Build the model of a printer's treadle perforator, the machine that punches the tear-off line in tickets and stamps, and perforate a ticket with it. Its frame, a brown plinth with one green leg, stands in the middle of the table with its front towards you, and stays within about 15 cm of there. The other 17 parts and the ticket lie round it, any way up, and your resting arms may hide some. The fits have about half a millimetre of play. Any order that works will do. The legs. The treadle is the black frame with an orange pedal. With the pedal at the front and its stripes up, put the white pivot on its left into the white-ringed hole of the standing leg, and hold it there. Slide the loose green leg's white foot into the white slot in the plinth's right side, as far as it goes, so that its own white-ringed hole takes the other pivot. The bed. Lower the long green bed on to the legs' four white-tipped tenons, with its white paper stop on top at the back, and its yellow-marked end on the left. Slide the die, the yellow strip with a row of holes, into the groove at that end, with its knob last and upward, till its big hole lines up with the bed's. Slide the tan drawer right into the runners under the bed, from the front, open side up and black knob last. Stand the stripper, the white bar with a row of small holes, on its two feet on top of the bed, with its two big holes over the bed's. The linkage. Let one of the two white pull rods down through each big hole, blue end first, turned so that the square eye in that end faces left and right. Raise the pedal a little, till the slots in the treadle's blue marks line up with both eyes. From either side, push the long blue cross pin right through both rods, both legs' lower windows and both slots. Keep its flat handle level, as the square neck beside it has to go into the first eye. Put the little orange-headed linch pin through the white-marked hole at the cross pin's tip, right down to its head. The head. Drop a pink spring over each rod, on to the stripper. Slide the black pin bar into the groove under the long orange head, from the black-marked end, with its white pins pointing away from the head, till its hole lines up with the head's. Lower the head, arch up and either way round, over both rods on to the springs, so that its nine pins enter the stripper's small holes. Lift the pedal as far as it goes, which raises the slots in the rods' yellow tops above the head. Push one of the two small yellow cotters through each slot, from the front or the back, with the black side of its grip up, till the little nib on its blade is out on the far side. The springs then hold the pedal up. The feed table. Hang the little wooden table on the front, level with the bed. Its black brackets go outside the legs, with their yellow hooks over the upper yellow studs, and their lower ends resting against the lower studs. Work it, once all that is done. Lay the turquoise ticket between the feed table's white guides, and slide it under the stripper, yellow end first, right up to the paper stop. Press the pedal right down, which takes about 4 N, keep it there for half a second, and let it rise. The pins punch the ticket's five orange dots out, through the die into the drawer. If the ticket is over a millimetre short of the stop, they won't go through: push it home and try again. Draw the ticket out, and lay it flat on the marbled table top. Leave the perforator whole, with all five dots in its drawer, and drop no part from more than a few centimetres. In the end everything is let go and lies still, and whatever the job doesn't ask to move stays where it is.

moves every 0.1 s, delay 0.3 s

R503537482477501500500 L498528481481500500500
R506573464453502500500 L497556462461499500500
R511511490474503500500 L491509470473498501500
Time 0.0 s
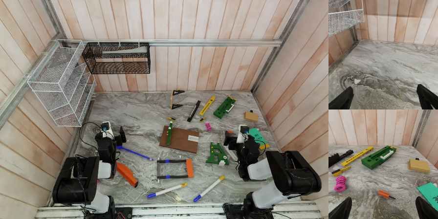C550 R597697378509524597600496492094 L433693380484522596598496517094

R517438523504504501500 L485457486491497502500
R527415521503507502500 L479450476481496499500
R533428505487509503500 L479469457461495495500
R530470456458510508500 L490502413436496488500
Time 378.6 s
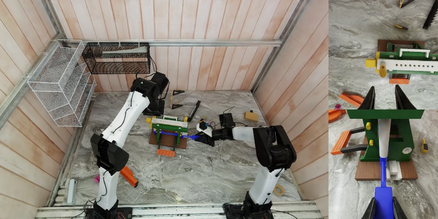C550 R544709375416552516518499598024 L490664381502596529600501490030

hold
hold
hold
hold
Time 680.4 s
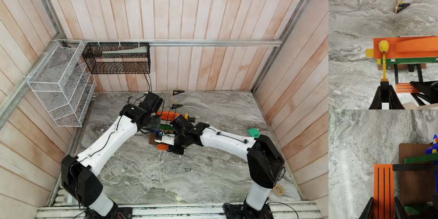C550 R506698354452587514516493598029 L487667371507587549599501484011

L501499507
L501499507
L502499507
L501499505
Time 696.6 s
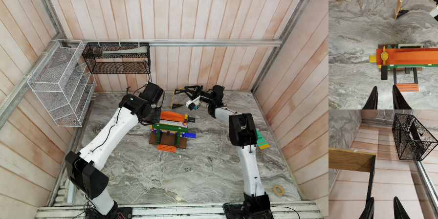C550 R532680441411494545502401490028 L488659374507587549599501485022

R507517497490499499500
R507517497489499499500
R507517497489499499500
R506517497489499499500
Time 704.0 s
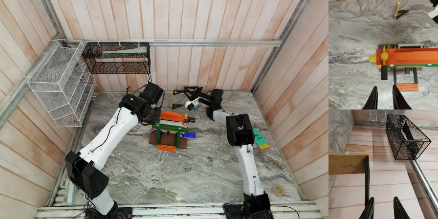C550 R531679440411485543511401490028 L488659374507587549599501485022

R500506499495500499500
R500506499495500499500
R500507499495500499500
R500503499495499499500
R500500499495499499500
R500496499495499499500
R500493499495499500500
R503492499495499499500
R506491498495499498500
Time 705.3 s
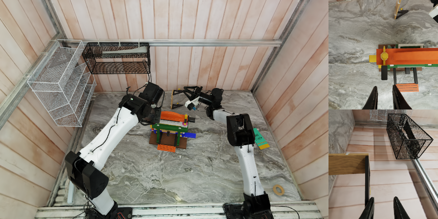C550 R531679440411488544510401494028 L488659374507587549599501485022

R517490496496499494500
R518490496496499494500
R514493496498499495500
R509496497499499497500
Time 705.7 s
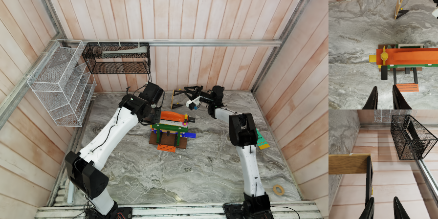C550 R532680439410495543505400499028 L488659374507587549599501485022

R505500497500499499509
R504502497501500499509
R504507498500500499510
R504512499499500499505
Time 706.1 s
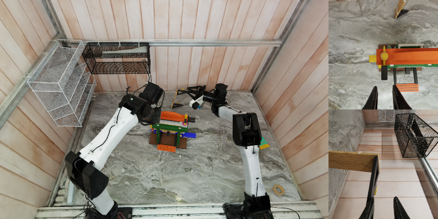C550 R536680439410500543501400502030 L488659374507587549599501485022

R504513499
R504517499496501499506
R504520500496501499506
R504522500496501499500
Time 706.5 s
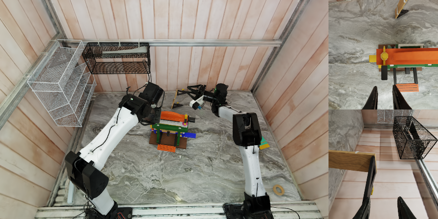C550 R536679439409498542501400498040 L488659374507587549599501485022

R504527500495501499506
R504529501494501499505
R504532501493501499500
R504533501492501498500
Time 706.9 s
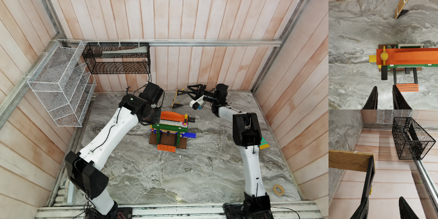C550 R536678438409497542502400496045 L488659374507587549599501485022

R504533501491501498500
R504533501491501498500
R504533501491501498500
R504533501491501498500
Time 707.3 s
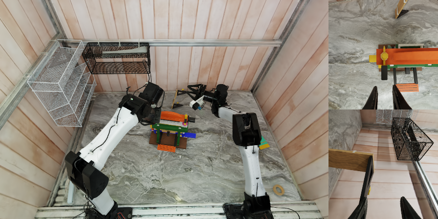C550 R536678438409495542502400493048 L488659374507587549599501485022

R504533501491501498500
R504533501490501498500
R504533501490501498500
R504533501490501498500
R504533501490501498500
R504533501490501498500
R504533501490501498500
R504533501490501498500
R500500500500500500500
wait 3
R499503500
R499503500
R498504500
R498505501
R498505501
R498505502
R498505503
R497505503
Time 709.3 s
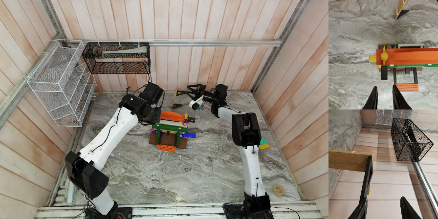C550 R535677438409495541502400493048 L488659374507587549599501485022

R497505503
R496505503
R496505503
R495505502
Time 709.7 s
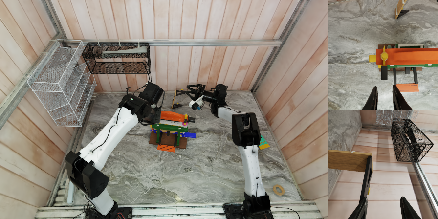C550 R534677438409495541502400492048 L488659374507587549599501485022

R495505502
R495505502
R495505502
R496505502
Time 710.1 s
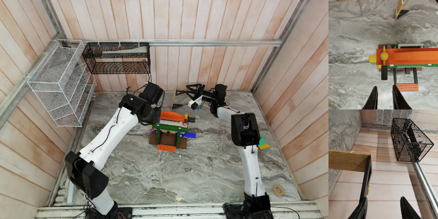C550 R534677439409495541502400492048 L488659374507587549599501485022

R496506502
R497506503
R497506503
R498506504
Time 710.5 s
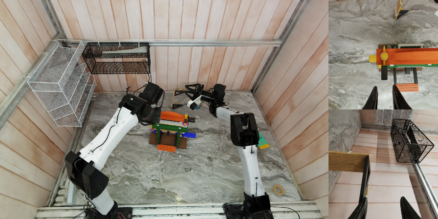C550 R532677439409495541502400491048 L488659374507587549599501485022

R498506504
R498506504
R499506504
R500506503
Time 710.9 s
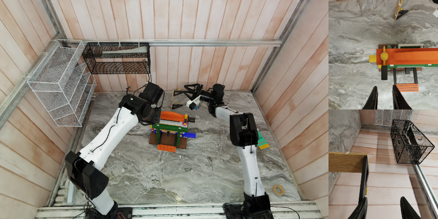C550 R531677439409494540502400491048 L488659374507587549599501485022

R500506502
R500506502
R500506502
R500506502
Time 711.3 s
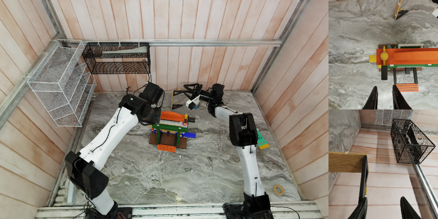C550 R530677439409494541502400491048 L488659374507587549599501485022

R501506501
R501506501
R501506501
R501506501
R501506501
R501506501
R501506501
R501503501
R501500501
R501497501
R501494500
R501492500
